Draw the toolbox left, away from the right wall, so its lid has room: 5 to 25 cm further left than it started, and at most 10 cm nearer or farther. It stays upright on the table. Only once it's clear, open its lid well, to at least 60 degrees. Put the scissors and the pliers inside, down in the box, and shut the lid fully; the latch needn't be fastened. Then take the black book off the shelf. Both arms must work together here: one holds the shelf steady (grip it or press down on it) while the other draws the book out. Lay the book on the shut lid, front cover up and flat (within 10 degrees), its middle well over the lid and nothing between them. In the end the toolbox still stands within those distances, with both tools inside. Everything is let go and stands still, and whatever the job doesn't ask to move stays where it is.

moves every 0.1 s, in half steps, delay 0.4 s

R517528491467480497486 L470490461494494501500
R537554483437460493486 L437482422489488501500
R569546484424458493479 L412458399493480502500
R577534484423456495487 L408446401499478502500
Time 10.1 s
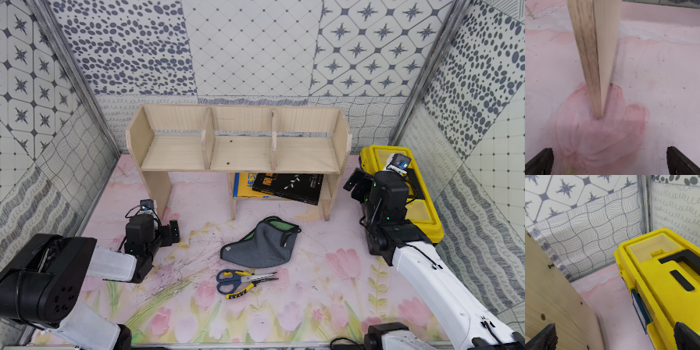C547 R575636376525529592591525467089 L419691373488553584599499514088

R572538486426456497484 L422460399499480502500
R575542486426456500491 L431478394494480501500
R574552490428458501495 L449502390492484501500
R577554493429460502500 L462516393490486500500
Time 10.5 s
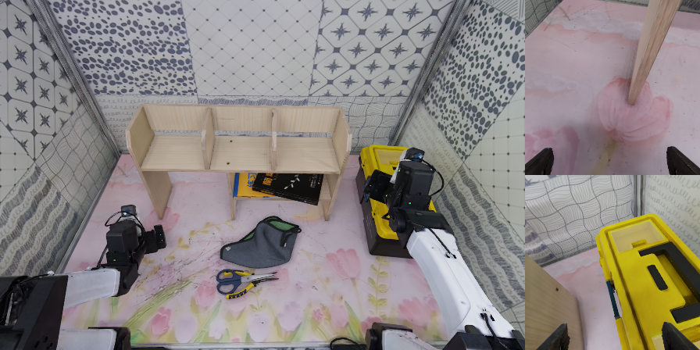C547 R588639376521550584594515468067 L408684362480551583597499524088

R579548510442466502500 L462508400498482503500
R585538525453474501500 L454492407508476506500
R548522513470480502500 L471494441506486505500
R514512496482484503500 L492512471
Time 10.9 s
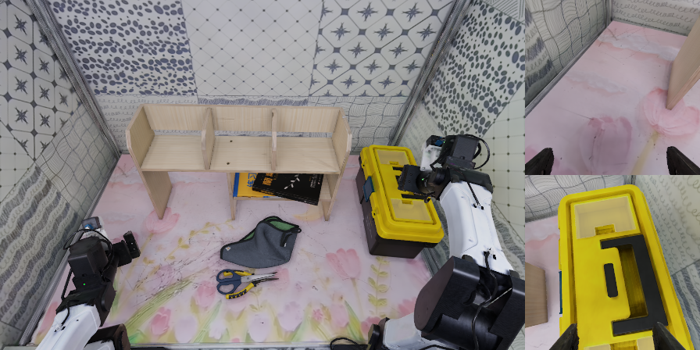C547 R606643378512575565597504477055 L394674347466544583592498539088

R485506478488488506500 L512526494488506496500
R484496485495492503500 L513518500492508497500
R488492493498494503500 L507508501496506499500
R488490496 L506502502
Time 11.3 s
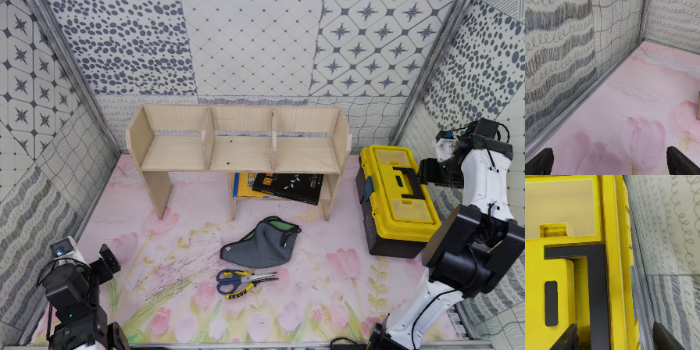C547 R621648384508587549599499485055 L386669334451534580585498553088

R491490498 L503500502
R493492499 L502498501
R496498499
hold
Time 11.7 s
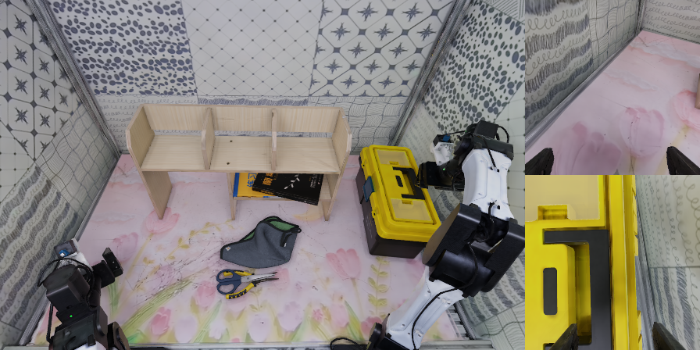C547 R620650382505589545599500488055 L387672333454539580587499550088

hold
hold
hold
hold
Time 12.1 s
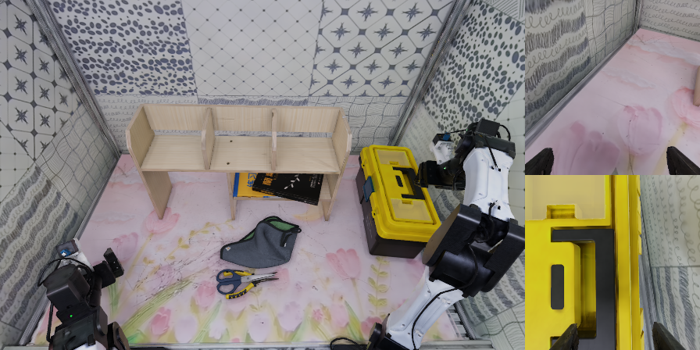C547 R619649382504589545599501490055 L388672333455539580587499549088

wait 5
R508516519504500498500
R513534538507500495500
R515552542505500497500
R512570540
R505576529496500502500
R501572518495500503500
R501552511
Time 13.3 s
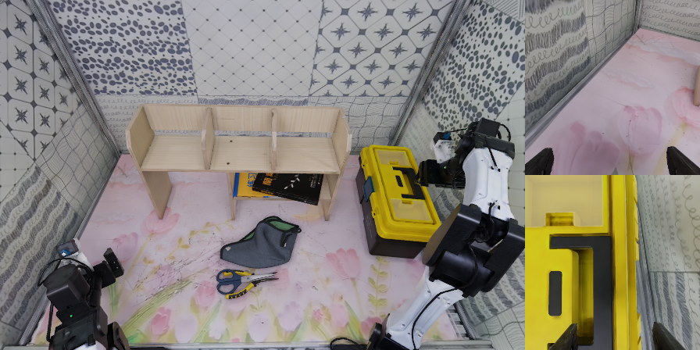C547 R620649384505588548599500490055 L388672333455539580587499549088

R501536508
R501526508496502502471
R499528504496502502471
R500528503496502502484
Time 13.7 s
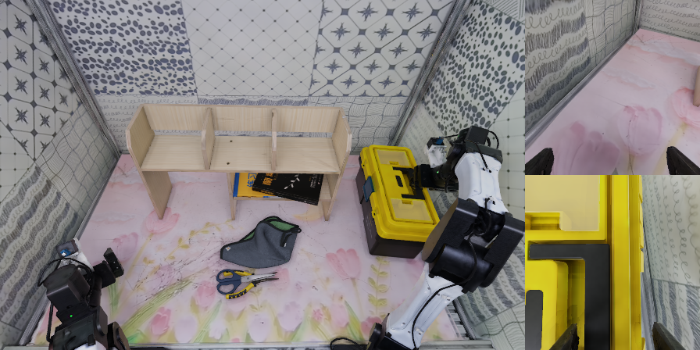C547 R621657387505588548600500491055 L388672333455539580587499549088

R504528501494504501487
R504528501494504501487
R504528501494504501487
R484526482494492501490
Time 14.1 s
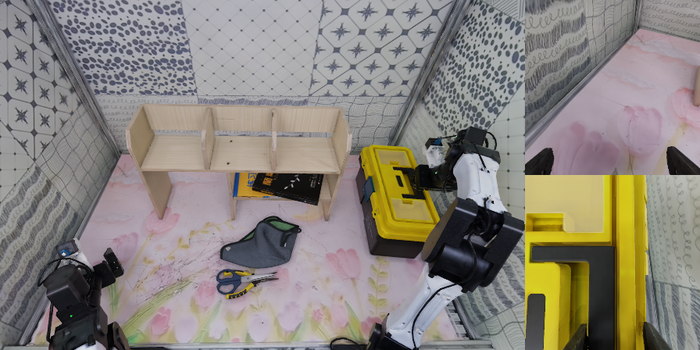C547 R620657388504587548600500492040 L388672333455539580587499549088

R463522460494480501490
R445520438494472501490
R428516420490464503490
R417516405485462506490
R411514401483464512490
R416514407483470512490
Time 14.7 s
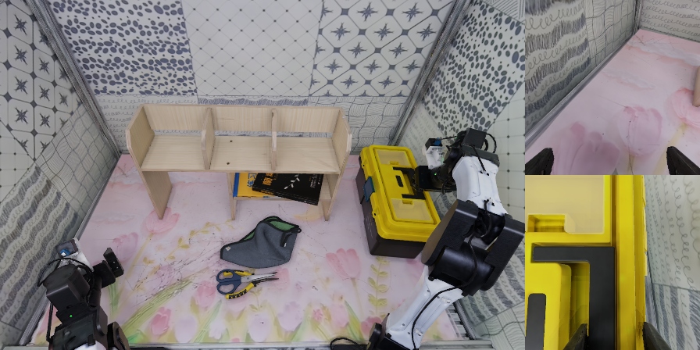C547 R620657387506585552600498493040 L387672333455539581587499549088

R421512414484476513490
R427512421484480513490
R431512427486484514490
R439512441486486514490
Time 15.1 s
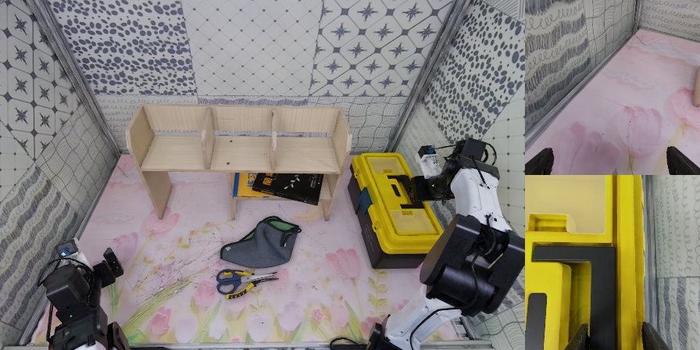C547 R614656379503585553600494505038 L387672333455539581587499549088

R448512453486488514490
R456512462486490514517
R458512466488490516517
R459512468489492514513
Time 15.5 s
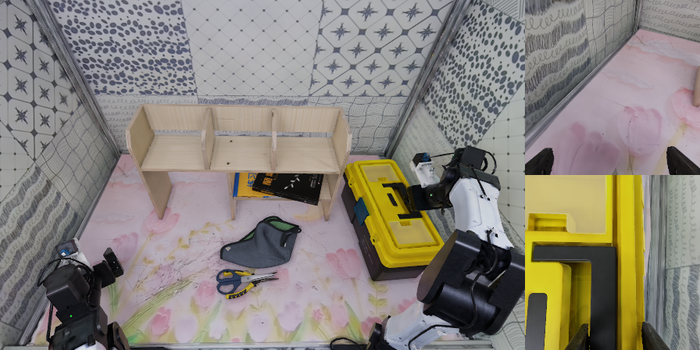C547 R608656371501585552599493510038 L387672333455539581587499549088

R467508474491492511500
R469506475491494511500
R472506478491494511500
R502470478493500502500
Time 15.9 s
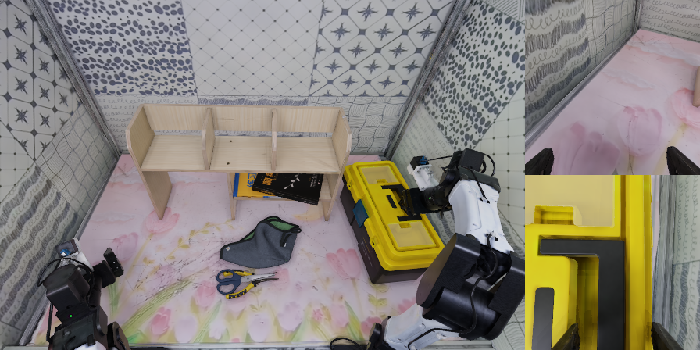C547 R606657369498587550599495512053 L387672333455539581587499549088

R530432478495506493500
R516422477503508474506
R497426482515508453506
R471446482521508432512
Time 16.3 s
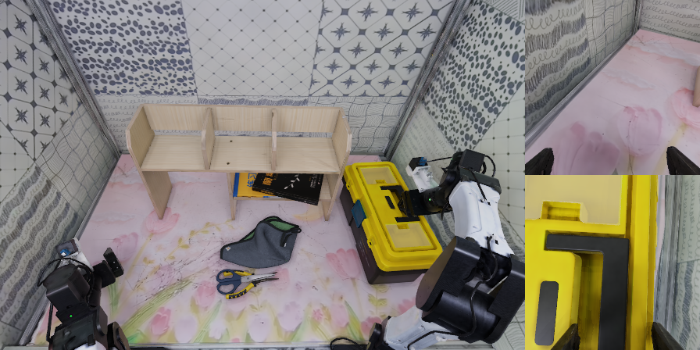C547 R604657367496587549599497514054 L387672333455539581587499549088

R454448487527508422509
R462444500536512416512
R471440510545518415508
R470432522552518419512
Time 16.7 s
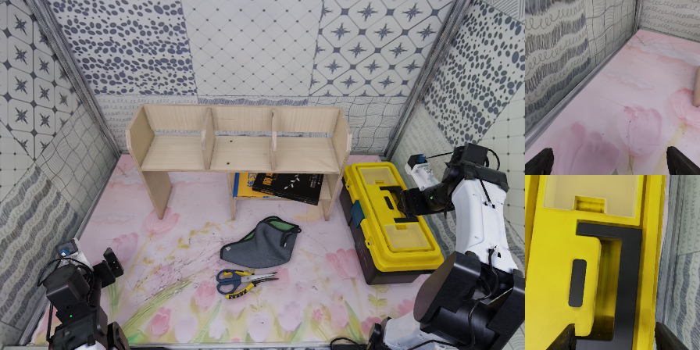C547 R598650361499589546598491518061 L387672333455539581587499549088

R465422531560518422508
R464422538566516427511
R465428541569516432508
R477452535570516438505
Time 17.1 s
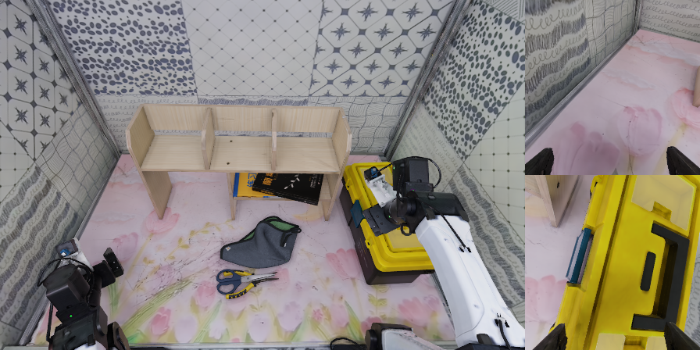C547 R579648354521582554585458531076 L387672333455539581587499549088

R482466532569514442500
R502482527566514450500
R510484523562514457500
R517474521561516469500
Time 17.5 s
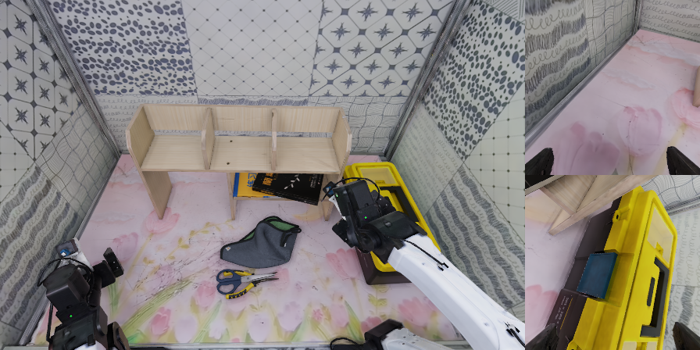C547 R565649355537561570560427532088 L387672333455539581587499549088

R515464520557516476500
R513456518557518484500
R513458516553518488500
R517474508542516490500
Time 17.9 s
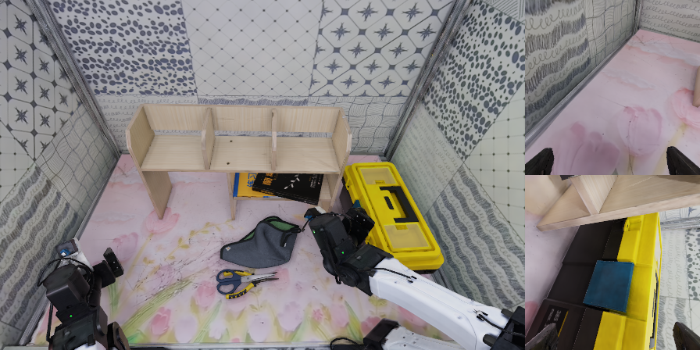C547 R563660354545538580532409525088 L387672333455539581587499549088

R520492501531516487500
R521480499529518495500
R519456502531518507500
R515434507536520516500
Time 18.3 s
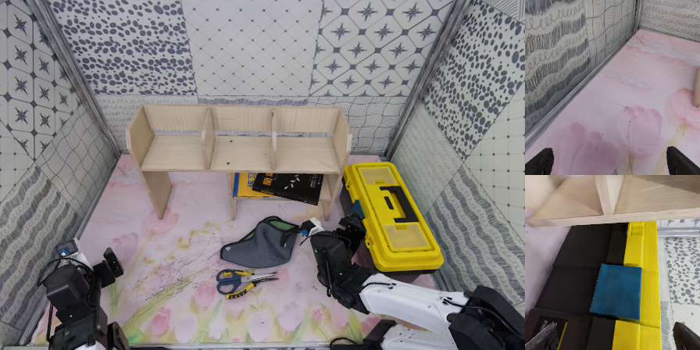C547 R562666355547522585515403517088 L387672333455539581587499549088

R517442504532520518500
R519450502529520515500
R517454501526520513500
R517458501523518513500
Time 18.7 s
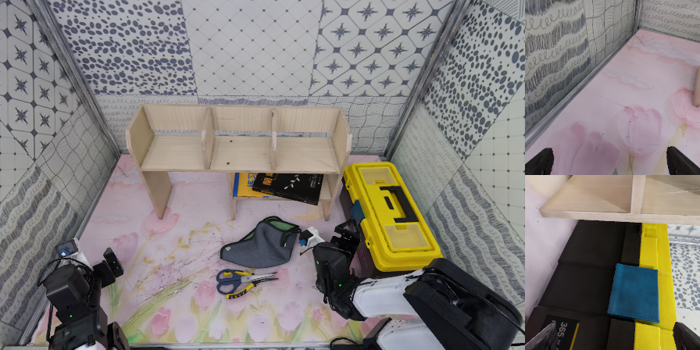C547 R563671355547517586505402517088 L387672333455539581587499549088

R512468502518514512500
R508474503515510510500
R503482502511506509500
R502490501508502506500
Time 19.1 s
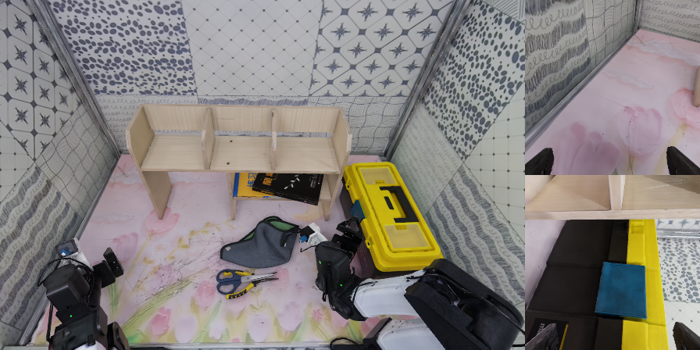C547 R564668355550513586507401511088 L387672333455539581587499549088

hold
hold
R499504502
R499506502
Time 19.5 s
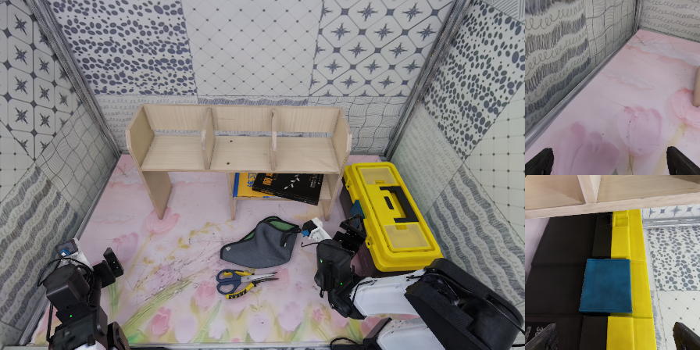C547 R565664355554509584511401504088 L387672333455539581587499549088

R500506500
R500504500
R500504500
hold
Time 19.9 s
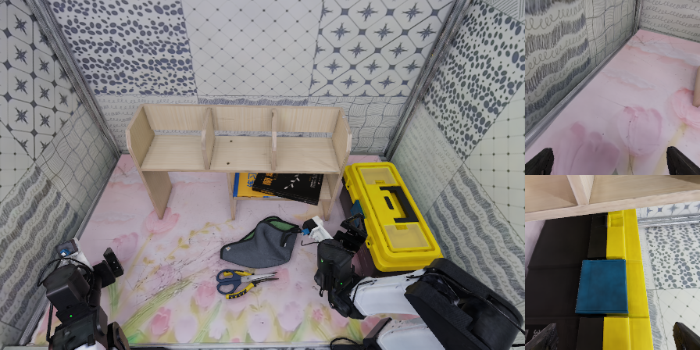C547 R565664355554508584513401502088 L387672333455539581587499549088

hold
hold
hold
hold
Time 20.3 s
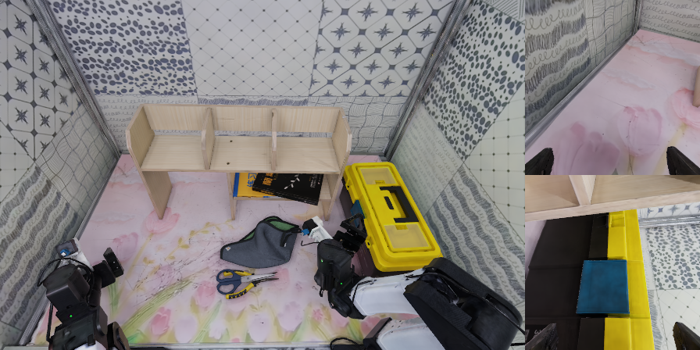C547 R565664355554509584512401502088 L387672333455539581587499549088

hold
hold
hold
hold
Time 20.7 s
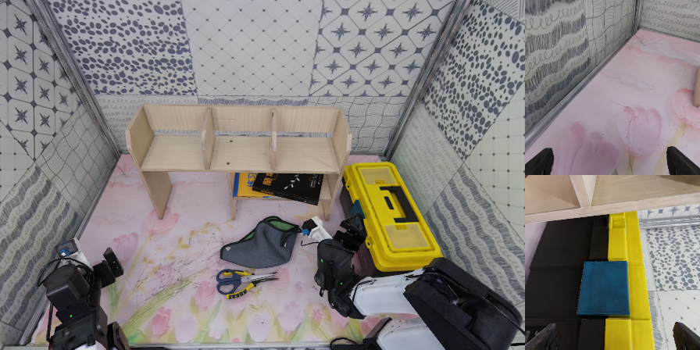C547 R564664356553509584513401502088 L387672333455539581587499549088

hold
R515496517501510496500
R529494534501518493500
R539498547499524489500
R539494554500524490500
R522488540504514495500
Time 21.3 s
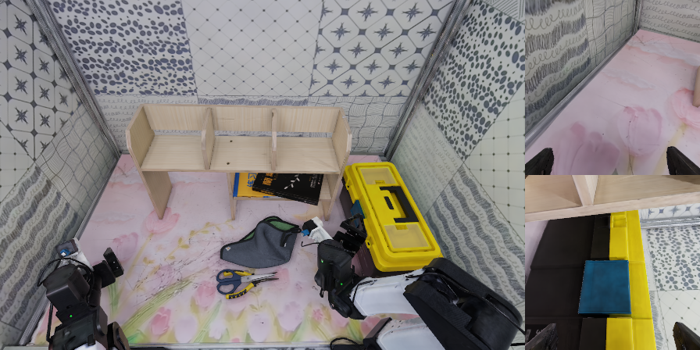C547 R565664356553509584512401503088 L387672333455539581587499549088

R506486525504506498500
R497470510
R497458508
R496458505501502498500
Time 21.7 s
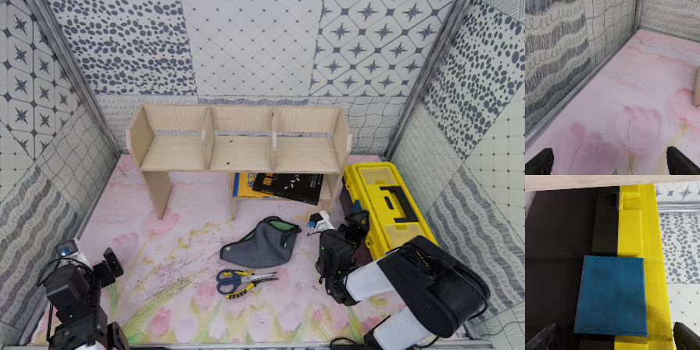C547 R572667361565509576507400505088 L387672333455539581587499549088

R495464503501504498500
R484482500497504495500
R476482501498506496500
R462474500
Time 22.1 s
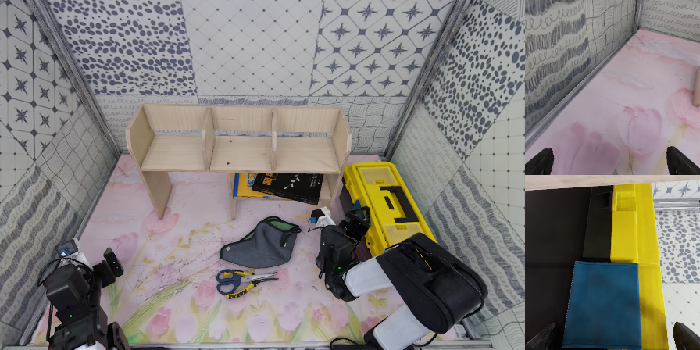C547 R573665362565508575507400504088 L387672333455539581587499549088

R455468502500504497500
R453444508512498507500
R454420512523494516500
R498466506517500511500
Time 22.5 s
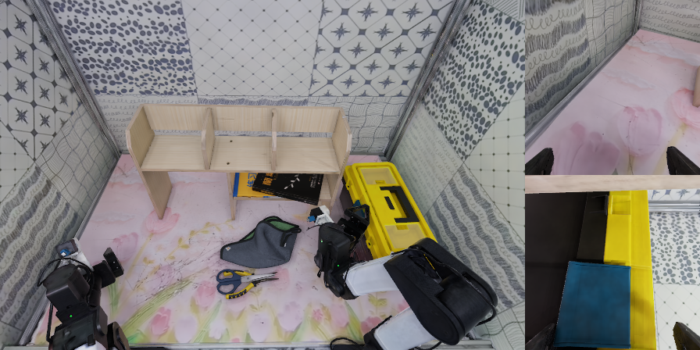C547 R571664362566508575505400507088 L387672333455539581587499549088

R537516502506508502500
R542532498500510497500
R531524497497508495500
R504496501503502500460
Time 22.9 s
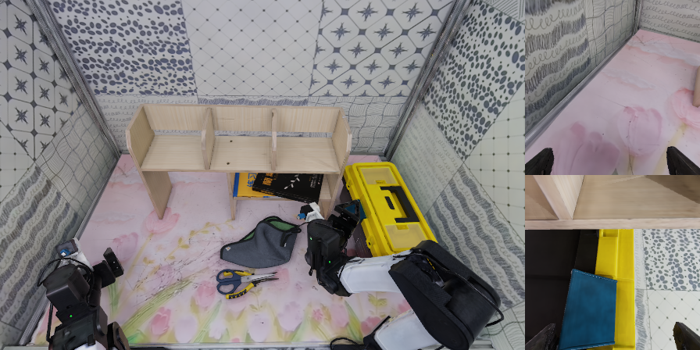C547 R564659363562507578506400504088 L387672333455539581587499549088

R495488503504500501460
R496490502503500500460
R496490502503500500460
R499490502503502500460
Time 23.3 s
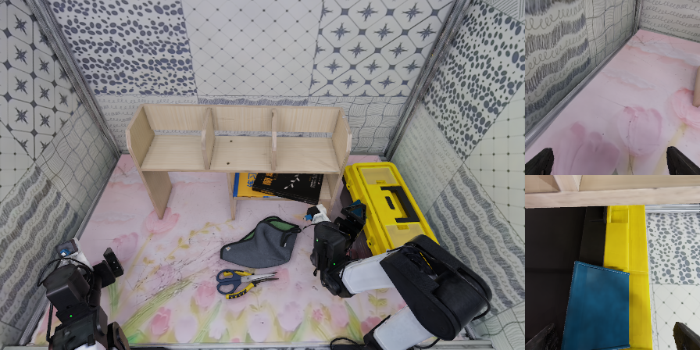C547 R569663363566508575506400505080 L387672333455539581587499549088

R501492498503504500478
R499496502502502501486
R499500502503500502486
R496502502500498503487
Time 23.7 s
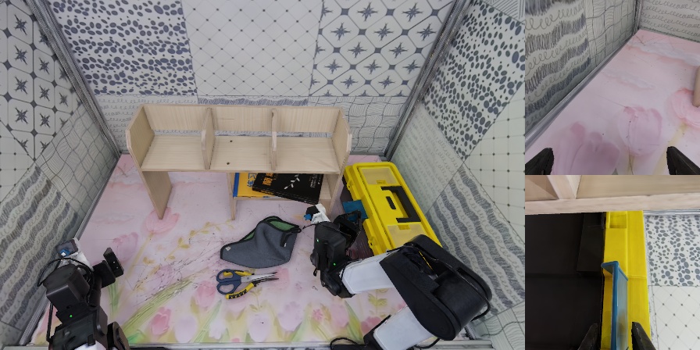C547 R569663363565507576506400504019 L387672333455539581587499549088

R493490502490494503488
R493476499482494503488
R498460499481494511488
R503454500482492516490
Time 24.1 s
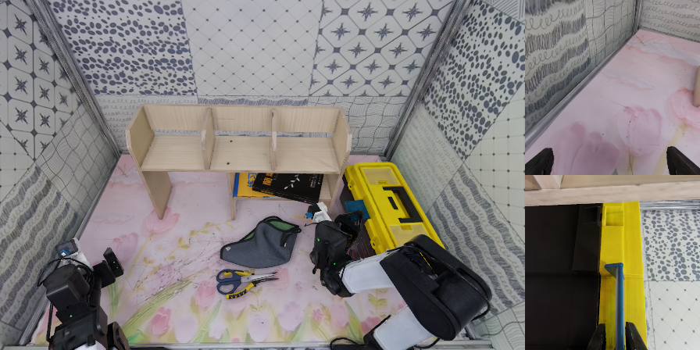C547 R570661363568506574505400503013 L387672333455539581587499549088

R507458501482492526490
R510460503481490533490
R513448503479488545490
R515438504479486555490
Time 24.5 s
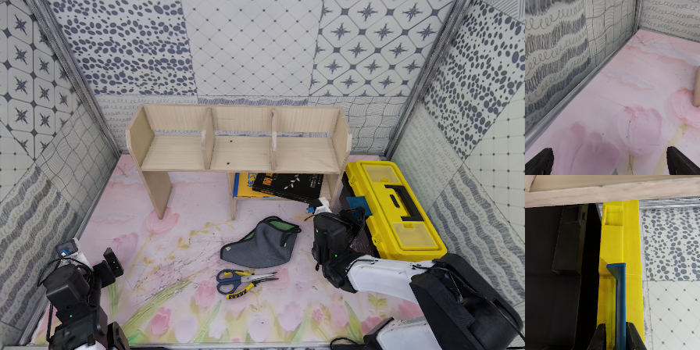C547 R570655363567510573511401504012 L387672333455539581587499549088

R522426505480484566490
R526420503483482573490
R534420499485482577490
R537418496486480578490
